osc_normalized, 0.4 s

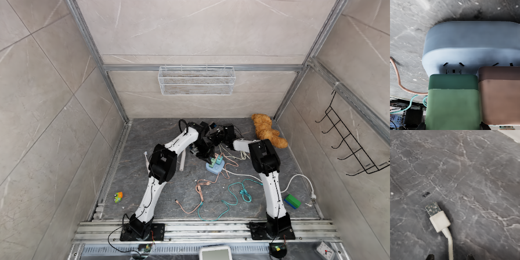R 558 -49 23, 58 63 -52, 74 -67 0, 25. L 336 -36 91, -31 -51 -80, 86 -51 0, 40. Camera -121 67 886, 65 -1 -76, -1 -100 1

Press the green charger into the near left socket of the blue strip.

[0.000, 0.000, 0.000, 0.000, 0.000, 0.000, 0.47, -0.002, -0.002, -0.006, 0.003, 0.001, 0.000, -0.17]
